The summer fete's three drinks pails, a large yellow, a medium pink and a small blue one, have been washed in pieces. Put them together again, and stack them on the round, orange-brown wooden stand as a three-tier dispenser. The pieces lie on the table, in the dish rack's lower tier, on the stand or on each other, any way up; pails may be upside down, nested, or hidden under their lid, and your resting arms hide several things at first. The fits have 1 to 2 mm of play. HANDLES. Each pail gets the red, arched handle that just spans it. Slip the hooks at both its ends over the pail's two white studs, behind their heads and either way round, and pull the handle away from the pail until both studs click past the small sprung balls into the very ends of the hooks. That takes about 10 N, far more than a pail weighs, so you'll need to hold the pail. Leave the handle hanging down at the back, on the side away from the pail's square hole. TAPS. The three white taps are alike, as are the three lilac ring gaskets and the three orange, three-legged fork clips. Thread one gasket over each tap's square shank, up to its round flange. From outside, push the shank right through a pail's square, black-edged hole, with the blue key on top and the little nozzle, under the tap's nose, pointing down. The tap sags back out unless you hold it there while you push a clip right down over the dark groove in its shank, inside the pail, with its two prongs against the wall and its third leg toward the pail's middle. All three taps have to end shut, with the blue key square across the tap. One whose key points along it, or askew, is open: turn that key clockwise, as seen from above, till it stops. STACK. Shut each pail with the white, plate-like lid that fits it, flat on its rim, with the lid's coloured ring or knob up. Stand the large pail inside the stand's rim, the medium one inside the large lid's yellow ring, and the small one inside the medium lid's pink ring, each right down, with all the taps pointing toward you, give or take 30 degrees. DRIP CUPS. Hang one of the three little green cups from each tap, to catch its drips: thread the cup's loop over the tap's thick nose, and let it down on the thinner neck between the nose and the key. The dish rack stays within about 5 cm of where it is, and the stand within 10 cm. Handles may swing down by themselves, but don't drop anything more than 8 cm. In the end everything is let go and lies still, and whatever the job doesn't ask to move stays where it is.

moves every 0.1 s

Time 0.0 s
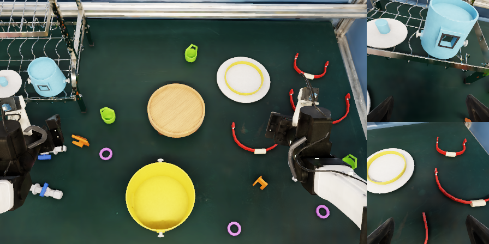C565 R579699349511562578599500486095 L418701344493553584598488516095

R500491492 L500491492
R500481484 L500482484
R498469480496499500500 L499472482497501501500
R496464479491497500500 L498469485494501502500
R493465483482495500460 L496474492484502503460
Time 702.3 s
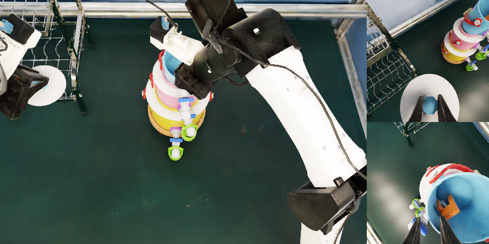C565 R506648344460588526553500585026 L443636335540569561581504441019

R494469513513499508500
R493471512512499507500
R494480509509499506500
R494489508506499504500
R495497507503499502500
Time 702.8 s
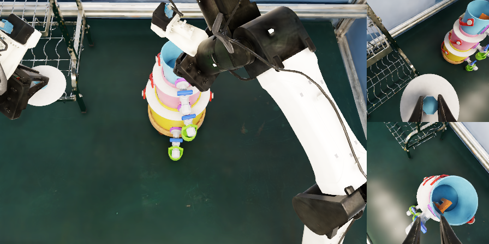C565 R505640346453582534552494585026 L443636335540569561581504441019

R497503505
R498505503
R499505502
R499506501
R499506501
R499506501
R499506500
R499506500
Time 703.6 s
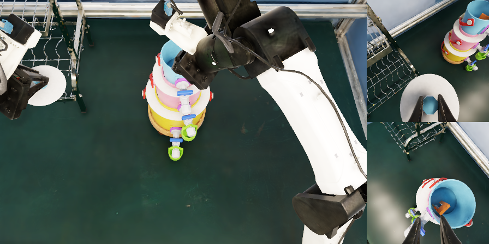C565 R504640347452581535552493585026 L443636335540569561581504441019

R500505500
R500505500
R500503500
R500502499
hold
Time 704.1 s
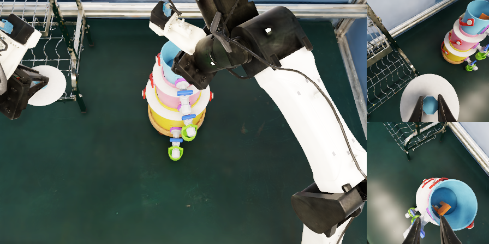C565 R504641347453581535552494585026 L443636335540569561581504441019

hold
hold
R513501495498506499525 L511497509
R525502492497511499525 L522493519501501500490
R525499492498511499513 L520493519
R530489493502514501500 L521490523
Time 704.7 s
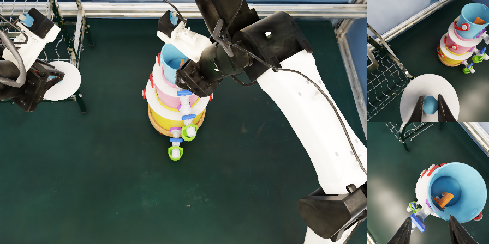C565 R508646345457585531556498583051 L449636338542570558579504438019

R533488492503516501500 L523489524503498500490
R538494490501518500500 L529486528504498500490
R538496495502520500500 L535488528505498499490
R536498498502521500500 L534490527504497499490
R534500499502521500500 L534490526505496498490
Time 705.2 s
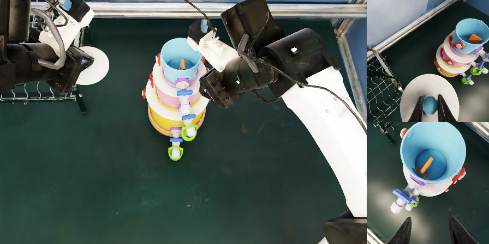C565 R521648342466587535570499571051 L462636346543569558578505437019

R533502501503521500500 L535488525505496498490
R533503502503521500500 L536489523505496497490
R532503502504521500500 L536489522505496497490
R531503504504521500500 L537490520505496497490
R531504504504521500500 L539490518505496496490
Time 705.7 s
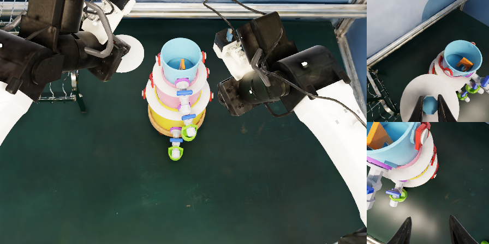C565 R532655341477589538585499553051 L478635353544567560578506437019

R531504505505521500500 L539490516505496496490
R531504504505522500500 L540490514505496495490
R531504504505522500500 L540491513505496495490
R530503505505521499500 L540491512505496495490
R534508505505524499500 L538492510505496495490
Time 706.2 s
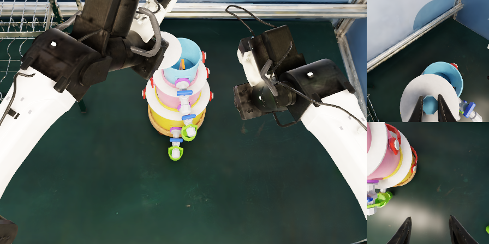C565 R543663341488591540595499532051 L496635356547563562577505437019

R538512505506527498500 L537492509504496495490
R530505504506521499500 L523492508504496496490
R531504505507522498500 L514495509501496499490
R534505506508524498500 L507500509498496502490
R529503504507520498500 L503500509498496502490
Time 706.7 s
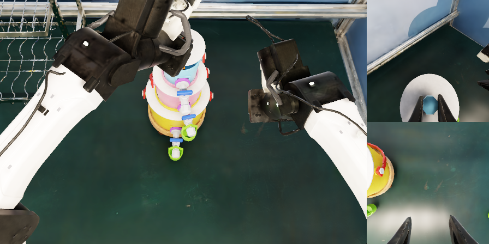C565 R555672341502591541600496504051 L508633358548560564578504437019

R532506503507522498500 L499509505494497505490
R533507503508524497500 L497516502490497508490
R540513501508528497500 L497512502492498507490
R543514500508530496500 L495512500494498506490
R544512500509530495500 L493513496495498505490
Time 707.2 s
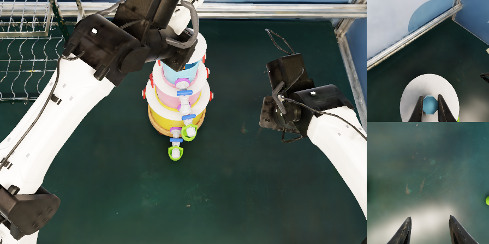C565 R565681340515591539598493479051 L508635359545566560579503438019

R544511499510530495500 L495508498497498503490
R544511497511531494500 L496505500498498502490
R544511495511531494500 L497504500
R543510493512531493500 L498503501
R544510492512531492500 L499502502
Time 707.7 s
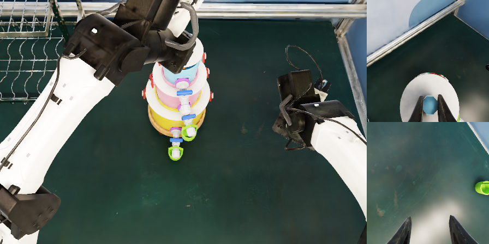C565 R581692337533588534582490444051 L507637358542569559579503439019

R544511489512530492500
R544510487513530491500
R543510483512530490500
R542509482513530490500
R541508480513529489500
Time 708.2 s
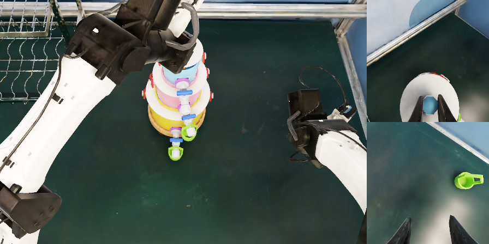C565 R595701330549583526558491419051 L507638359542569559580503440019

R538506480512527489500
R530502484511522490500 L500498500
R526499487510518490500
R524499488508515490500
R523499488507514491500
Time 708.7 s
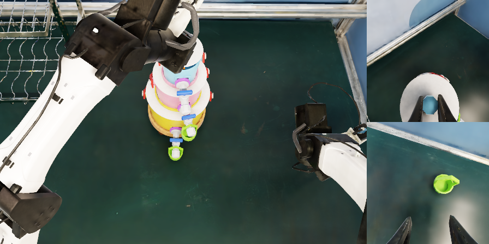C565 R604705324559578521538496408051 L507637359542569559580503440019

R520498489506512491500
R517497491504510492500
R515498493503508493500
R515499495502506493500
R515500494502505493500
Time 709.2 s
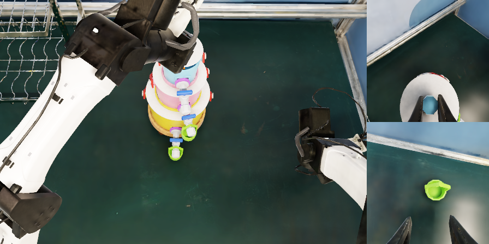C565 R607706322562576520531499405051 L507637359542569559580503440019

R515501494501505494500
R515500495501504494500
R512498496500504494500
R509496496500502494500
R508495496499502494500
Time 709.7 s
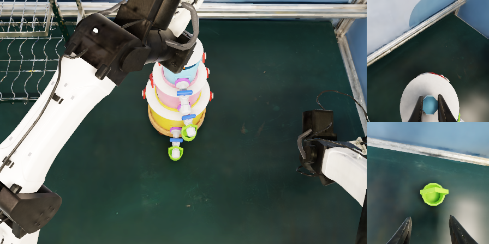C565 R609708322563575519528501404051 L507637359542569559580503440019

R508495496499502494500
R508495495499502494500
R508495495499502494500
R507495495499502495500
R505496496499501496500
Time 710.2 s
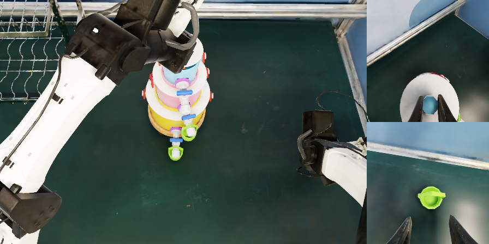C565 R610707321566573519527500404051 L507637359542569559580503440019

R503498498
hold
hold
hold
hold
R504504503 L500501501501501499490
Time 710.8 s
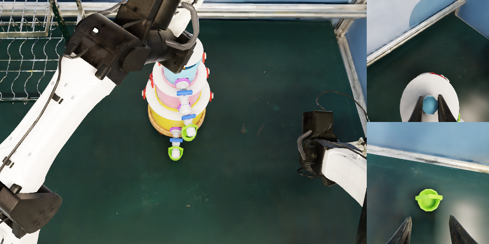C565 R612707321568571518527499404051 L507637359542569559580503440019

R509509505 L500502502502501498490
R511512505 L500506501
R510514506 L500503499503501498490
R505510506 L498494498504501498490
R504509507502497502500 L499497498503501498490
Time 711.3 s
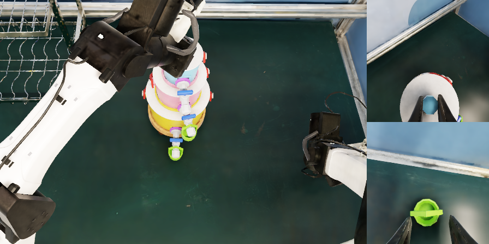C565 R616710321569570516525498403051 L508641359542568559580503439019

R503510507502497502500 L499499499
R503511507501498503500 L499502498
R503511508501498503500 L499501499
R502510508501498503500 L499502499
R503510508502498503500 L499502498
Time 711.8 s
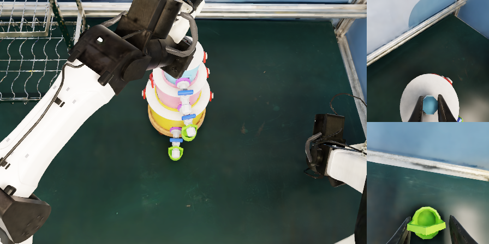C565 R619713322570570516525498403051 L508641359543567561580503440019

R501509507501498503500 L499502498
R499508506501498503500 L498502498
R497506506501498503500 L498502498
R497505505501498503500 L499502498
R496505504501498504500 L499502498
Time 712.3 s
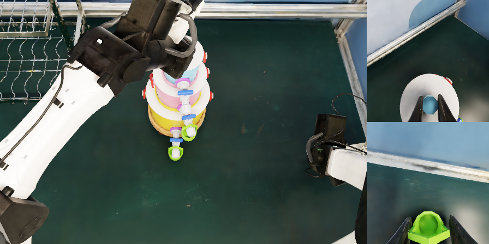C565 R620713323570570517526498403051 L508641359544566561580503440019

R496505504501498504500 L499502498
R497505503501499503500 L499502499
R498504502 L499502499
R499502501 L499502499
L499502499
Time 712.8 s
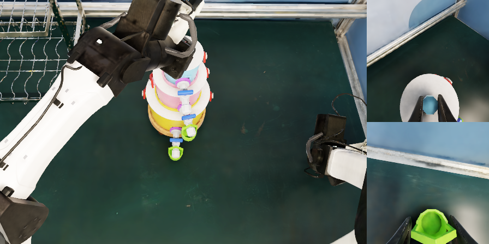C565 R619715323567572518527499404051 L508641359544566561580503439019

L499502499
L499502499
L499502499
L499502499
R500499500500500500469 L500499499
R500499500500500500469 L501497499500501500490
R500499500500500500484 L501497499500501500523
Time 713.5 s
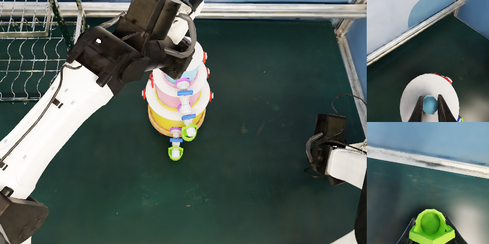C565 R619715324567572518527499404035 L508642359544567560579503439022

R500499500500500500485 L502496500500500499523
R500499500500500500485 L502496501501500499516
R500499500500500500485 L502493503
L503492504503499498500
L503492505502499498500
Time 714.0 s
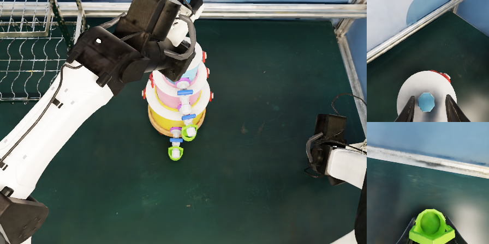C565 R619715324567572518527499404035 L507643358544568559578503438040

L498486499502499498500
L494482493502499498500
R500496500 L489483487
R500494500 L486479483
R501492500 L484477481
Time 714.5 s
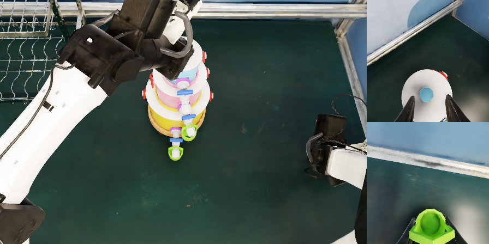C565 R619715323567572518527498404035 L506637356545567560578503438040

R501492501 L487481484
R501488502 L491490489
R500486503 L494498494
R500484504 L496501497
R501484506 L497501497
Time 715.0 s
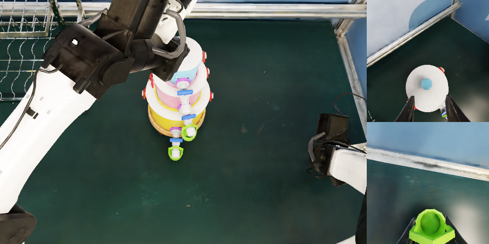C565 R619712322567572517527498404035 L504633353545566560578503438040

R501485505 L497500498
R500485505 L497500498
R500485504 L497499498
R500488505 L498498498
R501491505 L498497499
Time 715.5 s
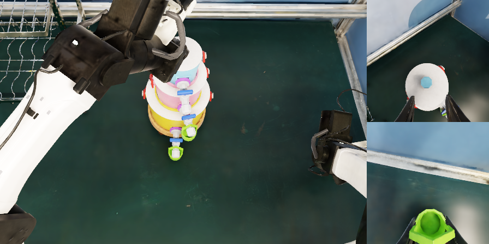C565 R619709322567572517527498404035 L503634352545567560578503438040

R501493505 L498497499
R501493505
R501493506
R501493506
R501494506
